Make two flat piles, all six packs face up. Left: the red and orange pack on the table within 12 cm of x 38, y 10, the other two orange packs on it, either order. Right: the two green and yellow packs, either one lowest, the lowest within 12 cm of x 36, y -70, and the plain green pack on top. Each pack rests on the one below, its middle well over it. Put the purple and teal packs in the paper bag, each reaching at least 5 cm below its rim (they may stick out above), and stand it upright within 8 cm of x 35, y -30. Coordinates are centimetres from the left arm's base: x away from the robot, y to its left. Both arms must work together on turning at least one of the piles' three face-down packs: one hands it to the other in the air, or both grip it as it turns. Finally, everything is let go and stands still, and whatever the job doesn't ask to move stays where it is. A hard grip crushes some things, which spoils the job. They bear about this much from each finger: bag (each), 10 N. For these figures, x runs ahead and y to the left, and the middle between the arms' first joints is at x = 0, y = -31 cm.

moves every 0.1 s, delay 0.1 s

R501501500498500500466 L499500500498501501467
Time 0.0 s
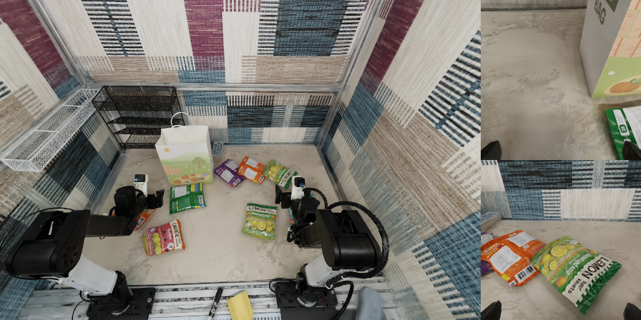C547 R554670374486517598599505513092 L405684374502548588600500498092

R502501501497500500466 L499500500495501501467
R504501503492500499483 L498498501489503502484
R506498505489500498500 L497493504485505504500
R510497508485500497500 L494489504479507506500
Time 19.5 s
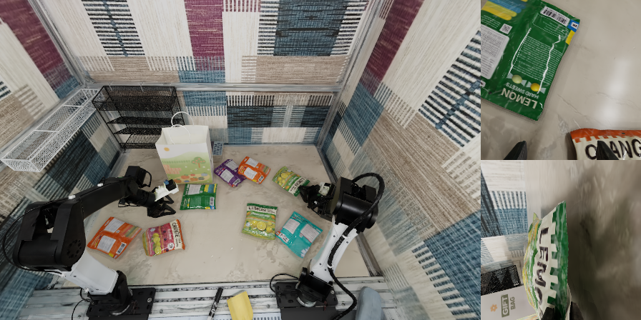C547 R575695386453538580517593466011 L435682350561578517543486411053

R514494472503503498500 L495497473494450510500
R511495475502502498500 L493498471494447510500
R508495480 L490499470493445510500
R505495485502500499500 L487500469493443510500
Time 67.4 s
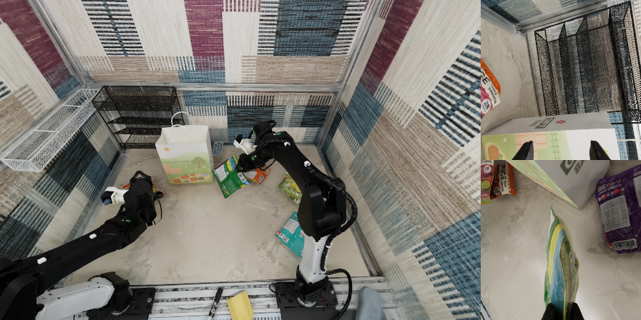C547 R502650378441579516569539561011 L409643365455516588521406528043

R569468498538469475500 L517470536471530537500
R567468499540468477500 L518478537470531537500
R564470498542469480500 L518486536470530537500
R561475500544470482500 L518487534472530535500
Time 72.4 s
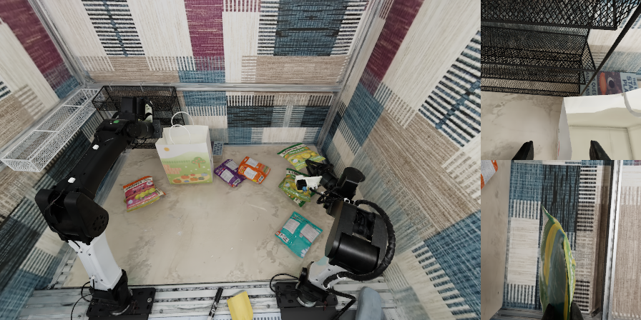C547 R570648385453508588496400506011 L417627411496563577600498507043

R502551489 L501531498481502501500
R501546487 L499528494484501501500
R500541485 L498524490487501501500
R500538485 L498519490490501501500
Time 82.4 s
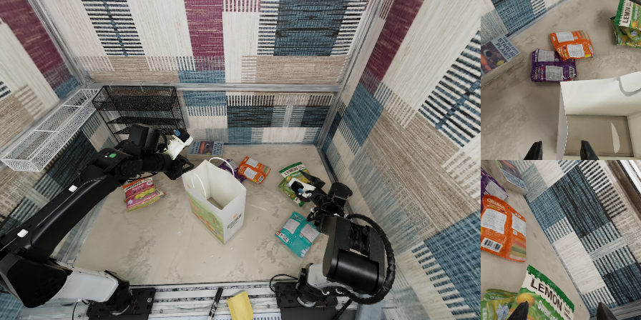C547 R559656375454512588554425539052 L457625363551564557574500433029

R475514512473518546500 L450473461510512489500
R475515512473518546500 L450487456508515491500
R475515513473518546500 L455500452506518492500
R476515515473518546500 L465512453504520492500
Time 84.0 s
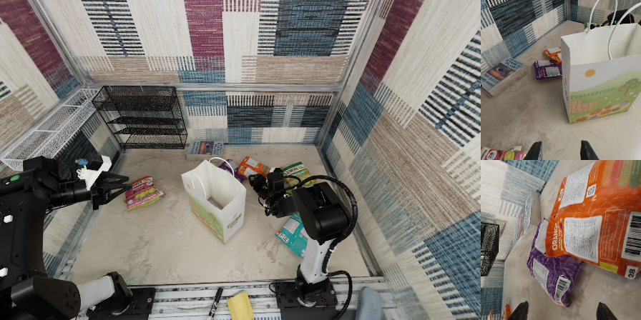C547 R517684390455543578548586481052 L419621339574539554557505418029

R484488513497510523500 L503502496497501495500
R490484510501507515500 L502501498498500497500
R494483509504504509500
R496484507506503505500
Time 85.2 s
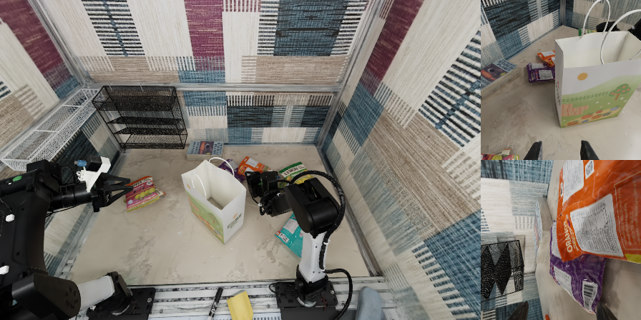C547 R512683393453537580524593471052 L420621337577537552557499418029

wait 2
R499503501
R499506502
R497516504
R495526505500499500500
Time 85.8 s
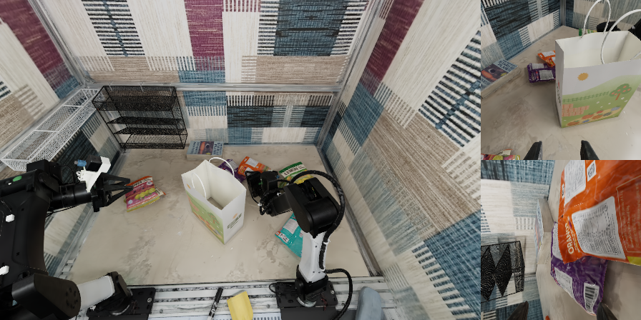C547 R512683394454536581524593472052 L420621337577537553557499418029

R494532506
R493529507
R492517509
R492507510503499501500
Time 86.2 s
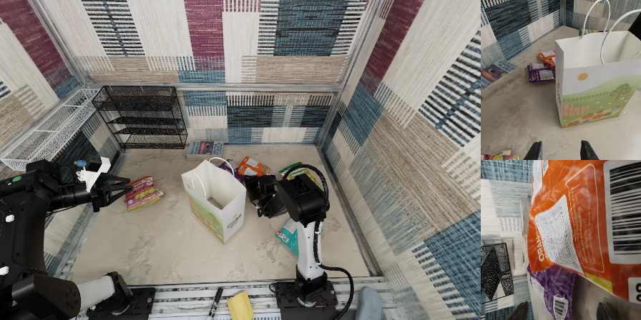C547 R510693396453538580524592470052 L420621337577537553557500418029

R492505511
R492506512
R490506515
R490508515
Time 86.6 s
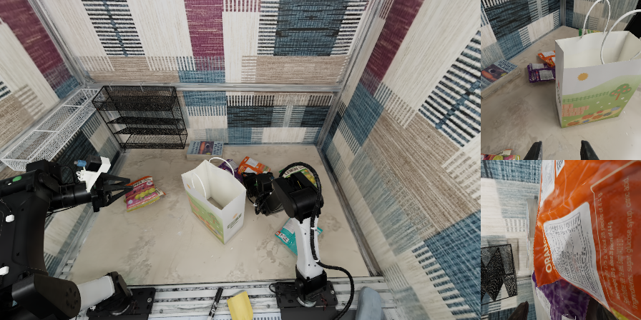C547 R507692401453534581523594474051 L420621337577537553557500418029

R491511513496500499500
R492512512496500498500
R495512508496500498500
R496513504496500499500
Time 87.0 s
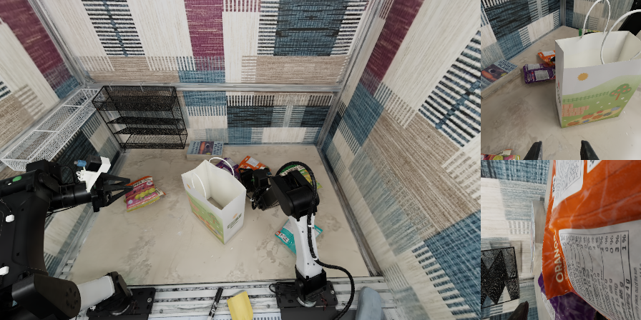C547 R504691407452533582523594476051 L420621337577537553557500418029

R498513500495500499500
R499512499495500499500
R499511499496500499488
R498510500496500499488
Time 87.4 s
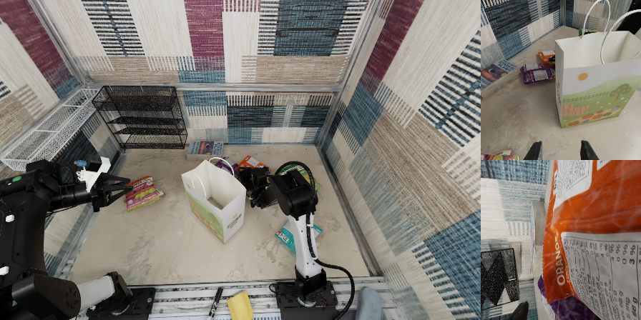C547 R503692408452533581523594475049 L420621337577537553557500418029

R498510501496500499478
R497507502497500499484
R498506501498500499477
R498506500498500500485
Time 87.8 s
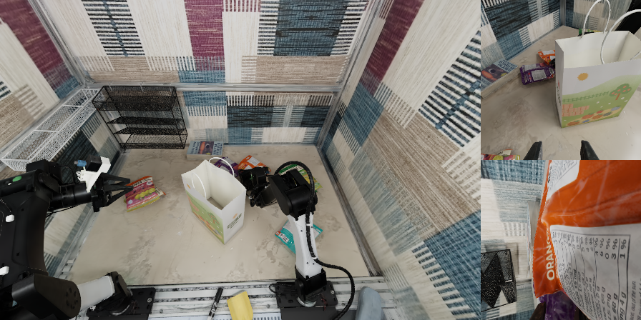C547 R503693409453535581524593474021 L420621337577537553557500418029

R499506499498500500493
R499505499
R499505499
R499505499
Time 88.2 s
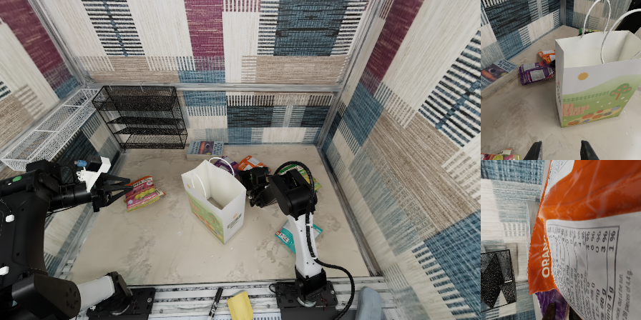C547 R503693409453535581524593473010 L420621337577537553557500418029

R499504499
R499502500
R500501500
hold
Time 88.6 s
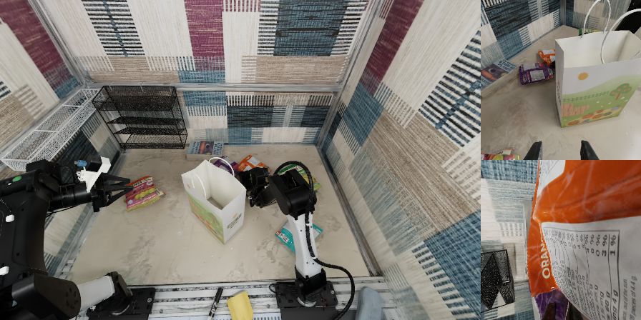C547 R503694408453536580524593472010 L420621337577537553557500418029

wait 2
R500500500500500500506
R500500500500499500506
R500500500500499500496
R500501499500500500493
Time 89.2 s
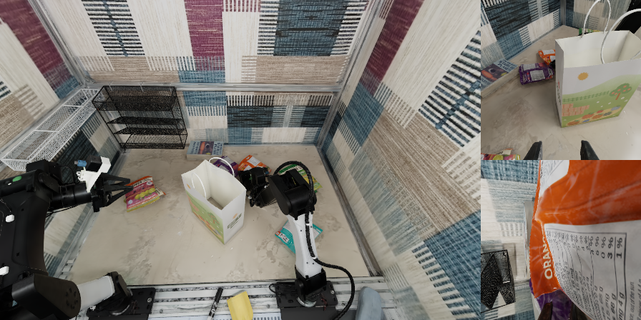C547 R503694409453536580524593472014 L420621337577537553557500418029

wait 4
R499499501
R498499502
R497499504501500500506
R496498505501500500506
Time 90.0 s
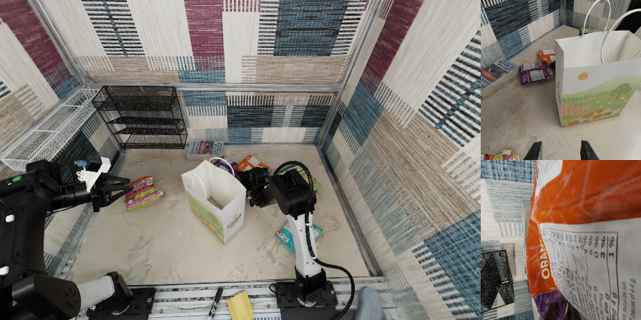C547 R503695409453537580524593471009 L420621337577537553557500418029

R495498506501500500510
R494498506500500500507
R493499506500500500509
R493500506500500500506
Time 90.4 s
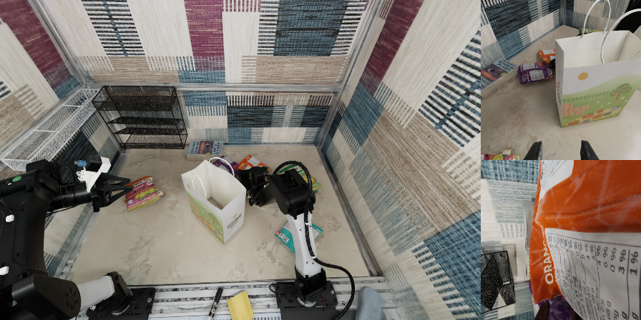C547 R502694410453536581524593472021 L420621337577537553557500418029

R494501505
R494502505
R495502505
R495502504
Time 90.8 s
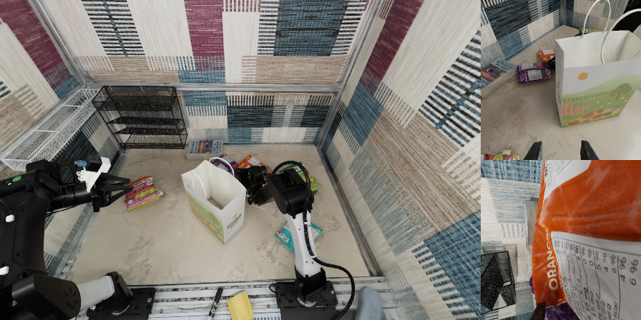C547 R500694412452535581523593473025 L420621337577537553557500418029

R497502503
R498502502
R498502501
R498502501
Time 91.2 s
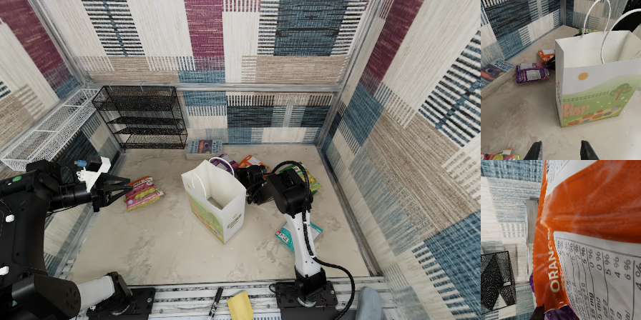C547 R500694412452535581523593473025 L420621337577537553557500418029

R499502501
R499502501
hold
hold
hold
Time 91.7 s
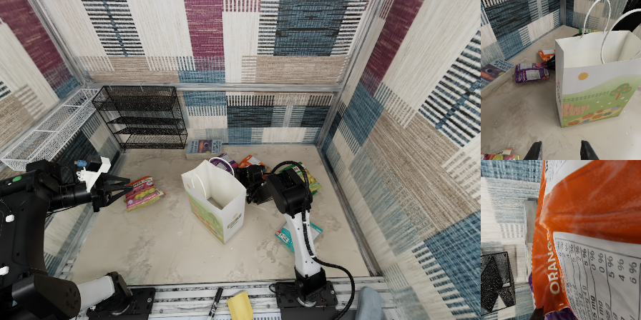C547 R499694413453536581524593473025 L420621337577537553557500418029

hold
R501501498 L502503503499500500495
R502500496 L504505506499500501495
R506500491 L510510515
R509499486 L515514522500501503500
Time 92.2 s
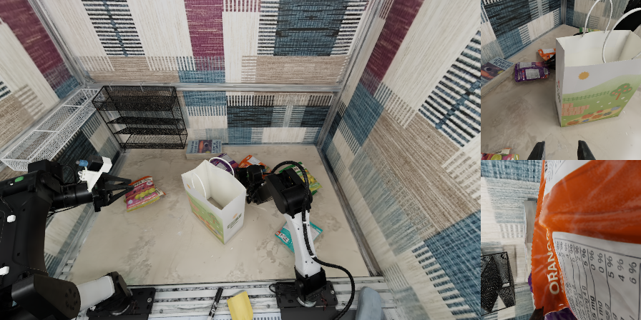C547 R499694413453536581524593472025 L421623338577537552557498418025

R513495480 L519518533501500504500
R516489477 L519519542502498505500
R517483475499499499534 L520521548503497505500
R517475476500499500534 L520519552504496505500
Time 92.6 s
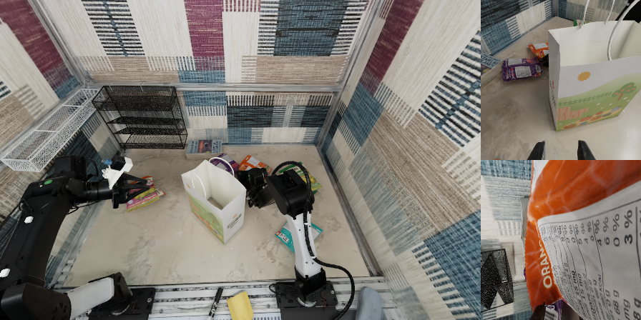C547 R501695408453536580524593472033 L429630344578541546552496415025

R508472475500497500518 L521522558503495505500
R502477472498495500500 L524525562504495505500
R494477473499493500500 L528527566504496506500
R490476474499493500500 L531528568505496506500
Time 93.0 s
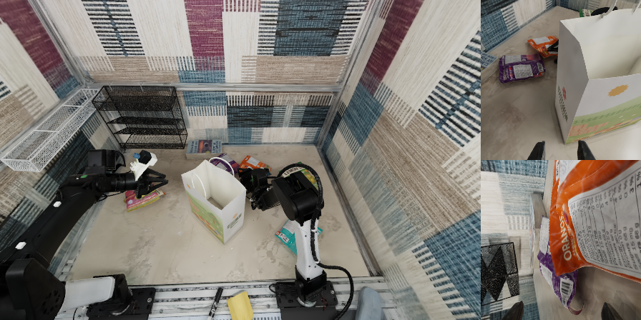C547 R503688402452536580524593472059 L439641358577547544551495414025

R488480477499493500500 L534527571506496506500
R490486480499494500500 L535521575509497506500
R496493485499495500500 L537516577511497506500
R501497487499497499500 L538516577511497505500
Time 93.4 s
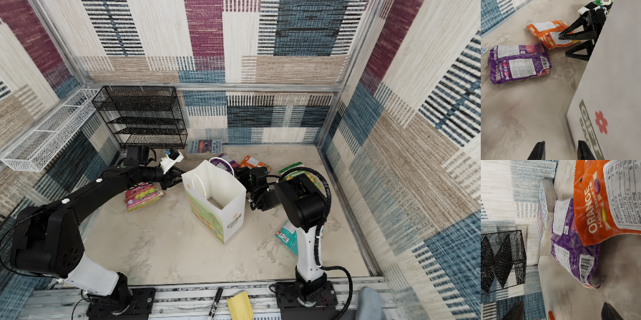C547 R499682398448535578524593474059 L451656375574554539551493414025

R502497489 L538517573510498505500
R502496490 L537518569509498504500
R502494491 L533515563508498504500
R502494491 L530513556507498503500
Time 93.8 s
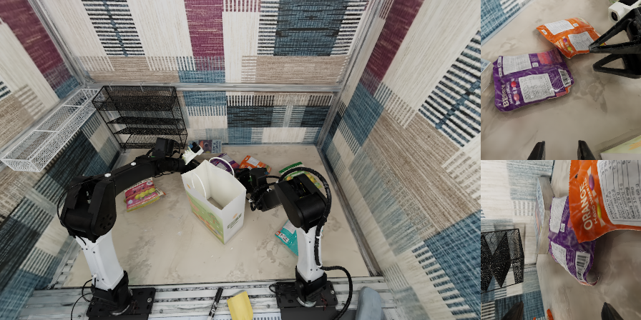C547 R499683397447536577525593473059 L463667395571558539550498413025

R501494493 L527510549507499503500
R500494496 L524510542505499503500
R500498498 L522512537503499503500
L522514535502499503500
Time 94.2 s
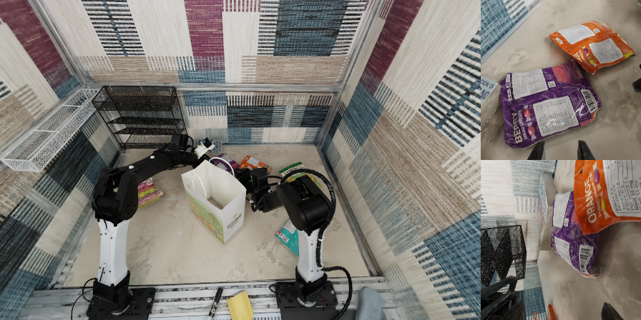C547 R499681395446536576525593474059 L471673409569559541550502413025

R501502499 L522515533502499503500
L522517532501499503500
L521516529501500503500
L519514526
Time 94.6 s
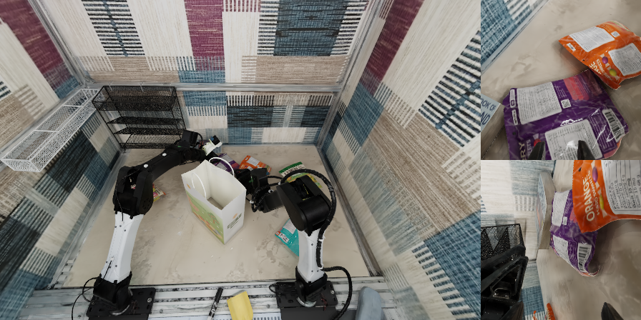C547 R499682395446536576526593474059 L477678419568561541549503413025

L513511518
L509508513
L506504508
L505500507
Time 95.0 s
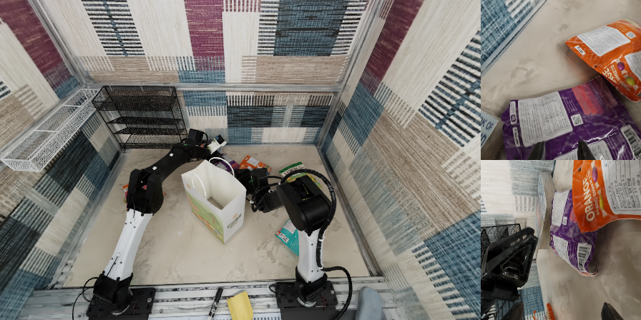C547 R499682395446536576526593474059 L480682424567563540549503413025

L505499505
L505499506503499501500
L506498507504499500500
L506498507504500500500
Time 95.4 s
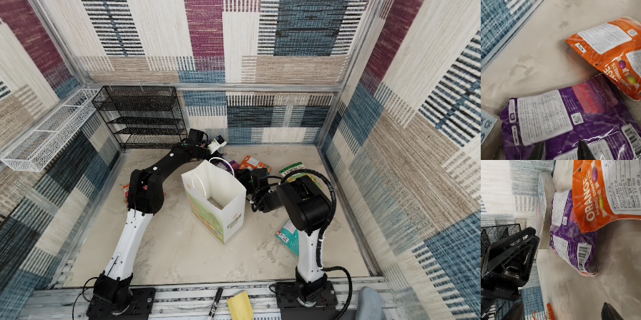C547 R499682395446536576526593474059 L480682424566564539549502413025

L505499506503500500500
L503498505
L501498504
L500498503
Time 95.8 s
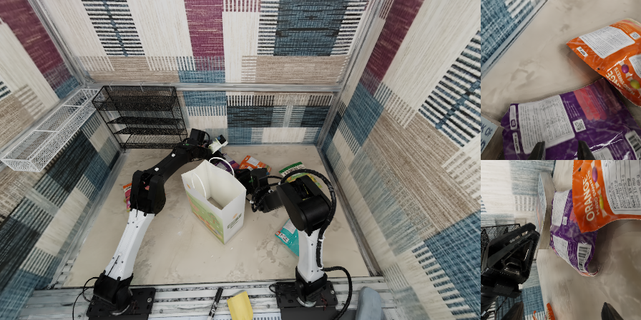C547 R499682395446536576526593474059 L482683425566563540549504413025

L500497502
L500498501
hold
hold
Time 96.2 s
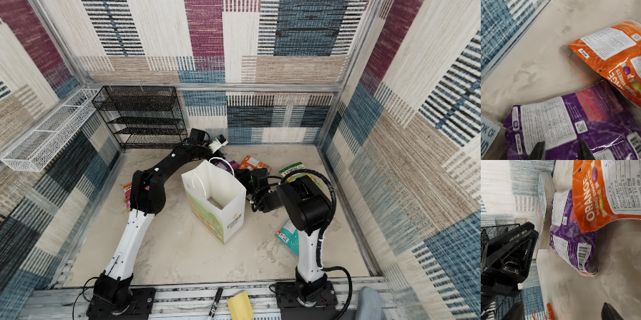C547 R499682395446536576526593474059 L482682425566563541549505413025

L500503500
L500506499
L500508499
L499512497499499500500
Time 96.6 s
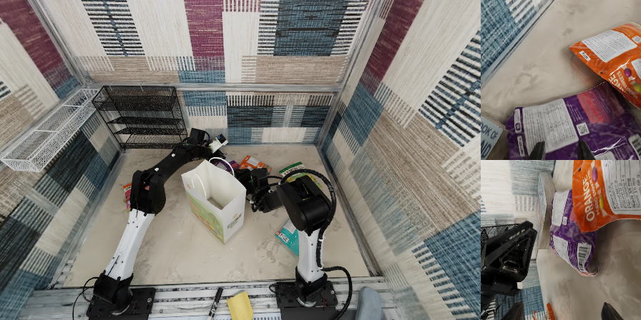C547 R499682395446536576526593474059 L482682426566562542549506413025

L499514496
L499514496
L500506497
L500502499501498499500
